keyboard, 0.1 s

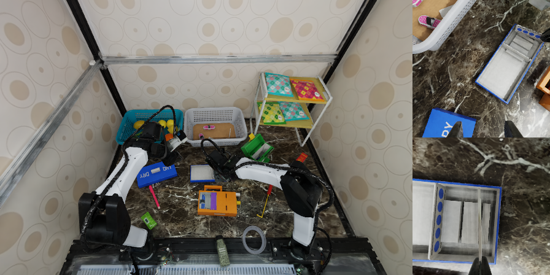R 89 815 441, 2 90 45, 99 -9 14, 1. L -123 686 462, 51 78 37, 59 -1 -81, 37. Camera 875, 0 77 64, 100 0 0

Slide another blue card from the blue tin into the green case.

R> d3 r6 s1 k1 q4 l2 x1
